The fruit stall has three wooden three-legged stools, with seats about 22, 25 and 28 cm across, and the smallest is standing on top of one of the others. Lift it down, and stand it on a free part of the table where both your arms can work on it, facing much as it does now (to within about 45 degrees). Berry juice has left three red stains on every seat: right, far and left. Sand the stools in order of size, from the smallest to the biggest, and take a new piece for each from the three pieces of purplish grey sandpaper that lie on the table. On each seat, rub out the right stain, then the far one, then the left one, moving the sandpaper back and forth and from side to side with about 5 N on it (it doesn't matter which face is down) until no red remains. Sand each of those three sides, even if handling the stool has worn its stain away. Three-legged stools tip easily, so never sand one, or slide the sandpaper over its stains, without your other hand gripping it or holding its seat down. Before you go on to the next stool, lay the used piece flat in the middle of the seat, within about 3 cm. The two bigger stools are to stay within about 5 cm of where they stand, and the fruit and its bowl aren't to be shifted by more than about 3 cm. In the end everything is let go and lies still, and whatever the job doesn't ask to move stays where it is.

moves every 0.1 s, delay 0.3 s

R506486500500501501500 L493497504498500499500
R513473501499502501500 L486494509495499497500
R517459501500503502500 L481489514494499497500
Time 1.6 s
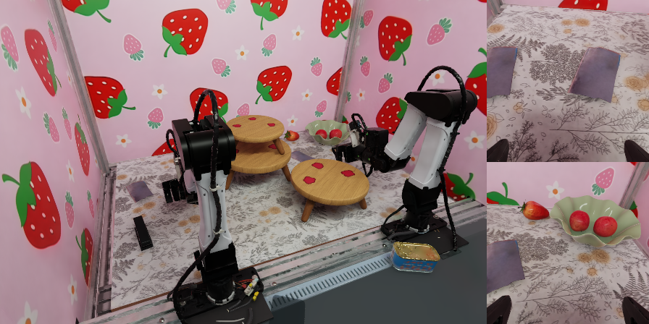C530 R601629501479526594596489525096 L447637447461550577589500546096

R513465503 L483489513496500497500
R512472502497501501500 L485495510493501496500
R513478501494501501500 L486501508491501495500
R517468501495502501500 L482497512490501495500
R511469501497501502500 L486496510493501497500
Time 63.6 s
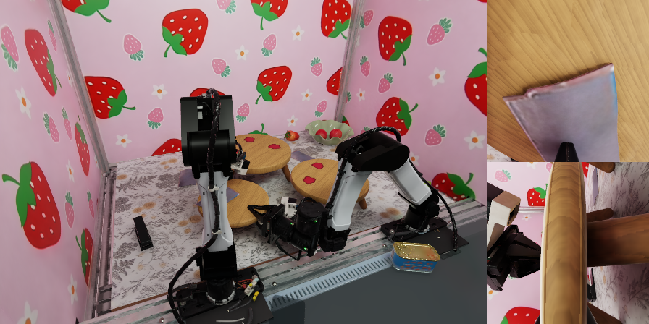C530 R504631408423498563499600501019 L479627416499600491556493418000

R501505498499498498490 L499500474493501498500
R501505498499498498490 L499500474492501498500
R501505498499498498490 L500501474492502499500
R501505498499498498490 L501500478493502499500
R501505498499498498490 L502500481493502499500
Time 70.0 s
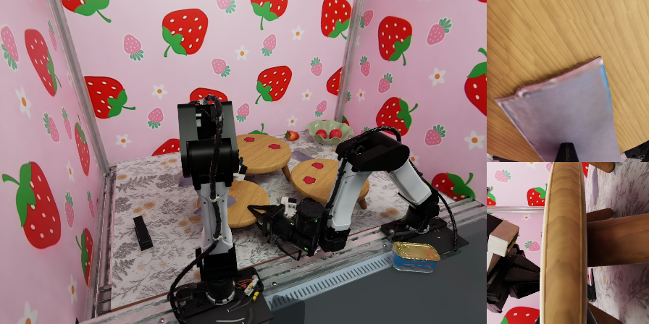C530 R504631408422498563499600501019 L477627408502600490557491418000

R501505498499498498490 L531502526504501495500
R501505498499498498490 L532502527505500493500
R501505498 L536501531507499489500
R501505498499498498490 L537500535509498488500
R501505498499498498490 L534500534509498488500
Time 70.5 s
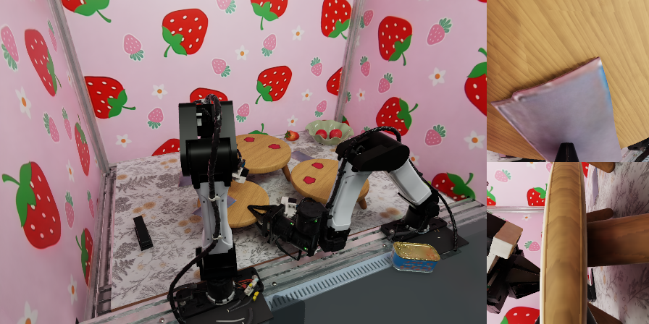C530 R504631408422498563499600501019 L479627409496599488554492416000

R501505498499498498490 L530502529508498491500
R501505498 L526502523506498493500
R501505498499498498490 L528503525505498494500
R501505498499498498490 L530502526505498494500
R501505498499498498490 L526503525506498493500
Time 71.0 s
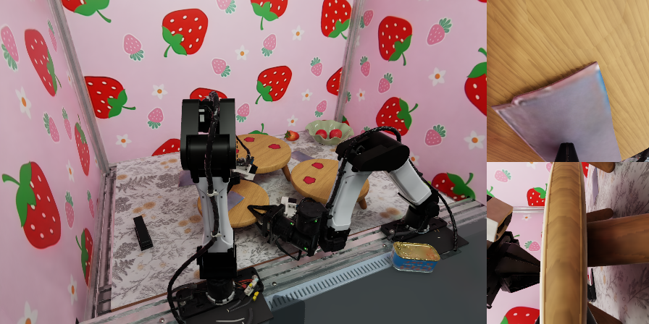C530 R504631408422498563499600501019 L485627412497599488554491416000

R501505498499498498490 L526504525506498493500
R501505498499498498490 L527504526507498492500
R501505498 L529503527507499491500
R501505498499498498490 L528502527508499490500
R501505498499498498490 L529503527508499490500
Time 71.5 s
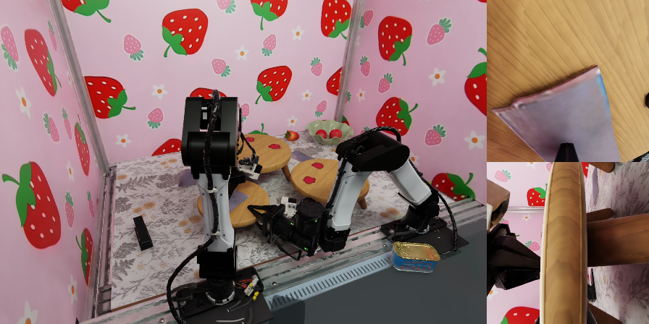C530 R504631408422498563499600501019 L487627414494599486555492417000

R501505498499498498490 L530502528508499490500
R501505498 L531502529508500490500
R501505498499498498490 L530502529508500490500
R501505498 L526502526508499491500
R501505498499498498490 L523502524508499491500
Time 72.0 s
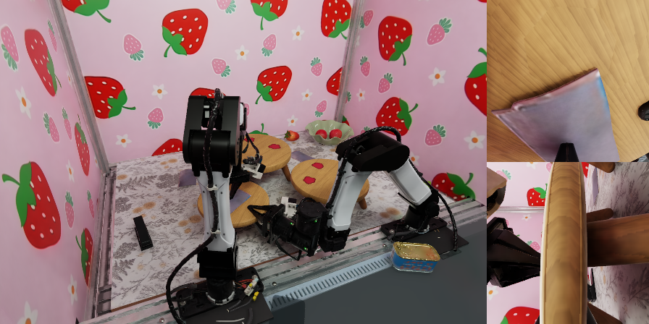C530 R504631408422498563499600501019 L491627415494599486555492417000

R501505498499498498490 L521502523508499491500
R501505498499498498490 L520502523507499491500
R501505498499498498490 L500500500500500500500
R501505498499498498490
R501505498499498498490
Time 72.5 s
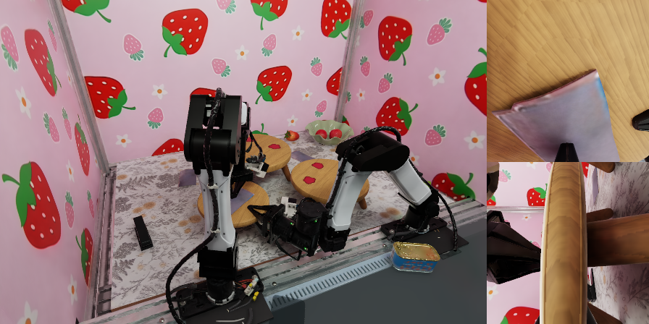C530 R504631408422498563499600501019 L492627416494599487555492417000

R501505498 L502500502
R501505498 L502500502
R501505498499498498490 L502500502
R501505498499498498490 L502500502
R501505498499498498490 L502500502
R501505498 L502500502
R501505498499498498490 L502500502
R501505498 L502500502
R501505498 L502500502
R501505498 L507502512505500497500
R501505498 L512502519509500494500
R501505498 L515503525511499492500
R501505498 L515503524511499492500
R501505498 L518503528511499492500
R501505498 L520503531510500492500
R501505498499498498490 L521502534510499492500
R501505498 L521502534510499492500
R501505498499498498490 L522502536511499492500
R501505498 L523502536511499492500
R501505498 L524502537511499492500
R501505498499498498490 L524503538511499493500
R501505498499498498490 L522503536511499493500
R501505498499498498490 L520502533511499493500
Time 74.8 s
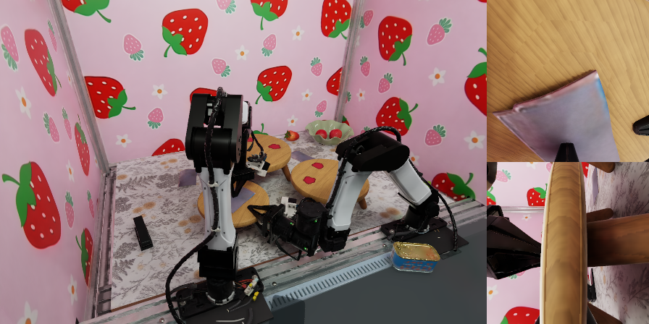C530 R504631408422498563499600501019 L494627418495599487555492417000

R501505498499498498490 L518502531510499493500
R501505498 L518503530510500493500
R501505498499498498490 L518502530510500493500
R501505498 L500500500500500500500
R501505498499498498490
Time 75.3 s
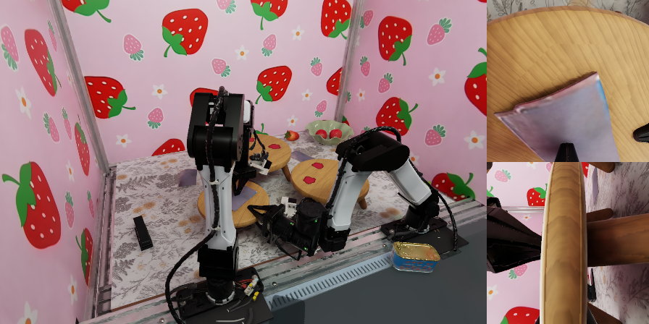C530 R504631408422498563499600501019 L495627420495599487555492417000

R501505498
R501505498 L502500502
R501505498499498498490 L502500502
R501505498 L502501502
R501505498 L502500502
R501505498499498498490 L502501502
R501505498499498498490 L502500502
R501505498 L502500502
R501505498499498498490 L502500502
R501505498499498498490 L502501502
R501505498499498498490 L502491502
R501505498499498498490 L502482502
R500500499499498498490 L502473502
R500496500 L503466505
R500496500499498498540 L499469505505500499500
R500496500499498498540 L496474503507500498500
R512495492498498495535 L490474502509500498500
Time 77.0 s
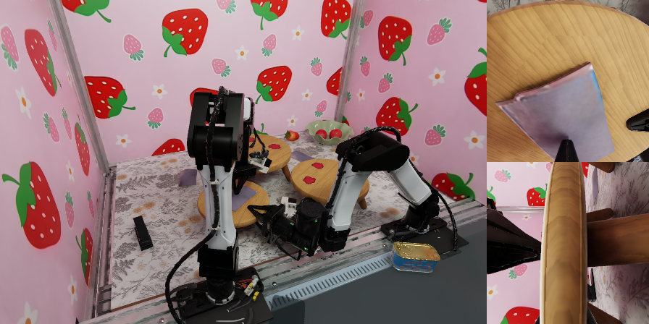C530 R504631408422499563499600501019 L495622420494599486555491417000

R524491486496500493506 L486469504512501498500
R522486487497501495500 L490473505510501498500
R521482487496502496500 L490476507510502498500
R522486493497505495500 L490480508509502498500
R526491496498506493500 L488480508510502498500
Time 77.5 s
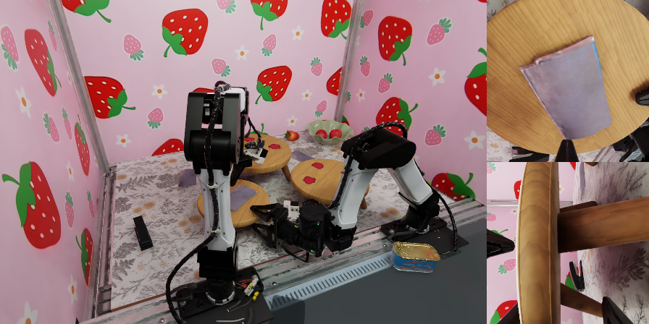C530 R507633402418508557506600495061 L490615419496600491557495418000

R522490498499506495500 L492481508510502499500
R519489501500506496500 L493482508510503499500
R518488504501506497500 L494484509509503499500
R517486504502506498500 L492485509509502499500
R516483503503506499500 L493486509509502499500
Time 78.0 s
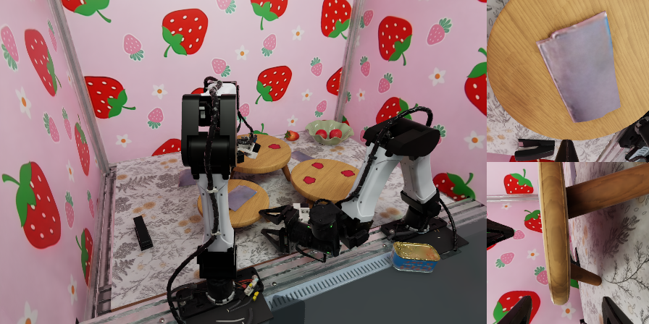C530 R513632396419516556512599489061 L486612418496600495556498417000

R515483504503506500500 L495486509509502499500
R515483505503506500500 L495486510509502499500
R515482505503506500500 L495487509509502498500
R513482506503505500500 L496488509508501499500
R511483507503505500500 L499488509508501498500
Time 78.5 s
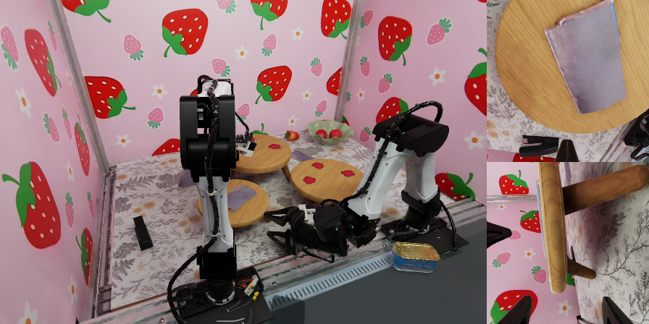C530 R516632394419519556514598488061 L483611418496600497556500417000

R509486509504505501500 L502489509507502498500
R508487510504506501500 L502490509507501498500
R508486509504505501500 L503490510507501498500
R507486509504505501500 L503490510507501498500
R506487507503504501500 L503490509507501498500
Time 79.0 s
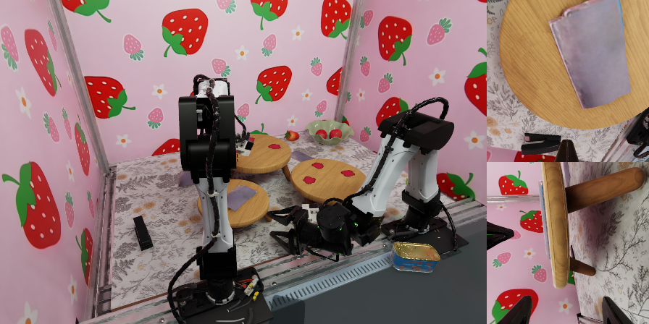C530 R518631393419520556515598487061 L481610418496600498556500417000

R504490505503503500500 L503492509506501499500
R502496503503502499500 L502495506504500499500
L501498504
L501500502
R500502499
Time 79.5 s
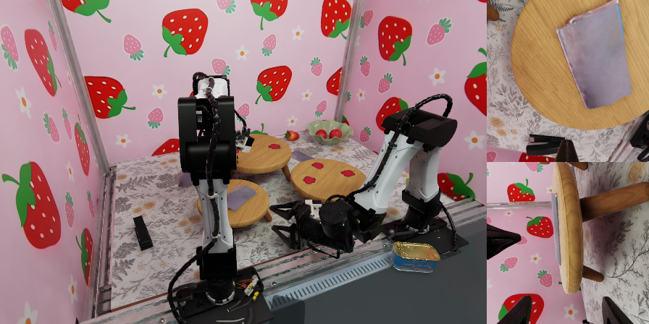C530 R519627395422516560512599489061 L481608420498600504555505417000

R499502499
R499502499
hold
hold
hold
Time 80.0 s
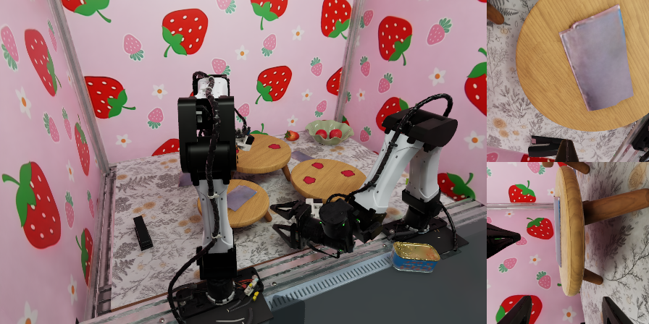C530 R519627395422516561513599490061 L482608420498600505555505417000

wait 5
R504488493502497497500 L497501505501498499514
R509476487506494493500 L493501511503495499508
R514463482508492491500 L491501515504493498505
R516454481509491491493 L490502518505491497500
R516457483511491489493 L490503519505490496506
R515462484512492487500 L491502519505490496506
R516462484514491485495 L490503522506490496510
R518461485515491483495 L489505524506489496507
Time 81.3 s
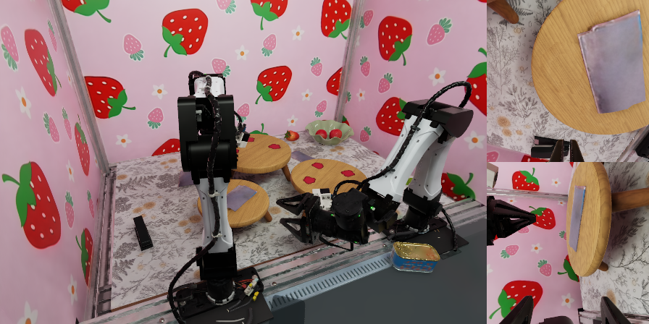C530 R524615389418518555521598499055 L478607424499600509561508421009

R516470491513493486500 L491505520505491496500
R517476497515493484495 L490507522506490496506
R519483502517492482500 L489508525507489495506
R520488508518491480493 L486510528508487495510
R520489512517491480495 L485513530509486495507
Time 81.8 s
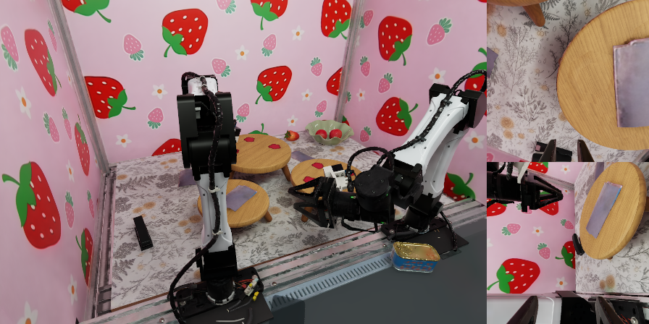C530 R530601383416523549535592516049 L475609431502599515570510429021

R519495517518491480493 L486513531509486495509
R518500520518492480495 L486515531509486494506
R517503522518492480493 L486518529508486494510
R517506525519493479495 L485520529508485494507
R518508525519493478493 L486520528508486494509
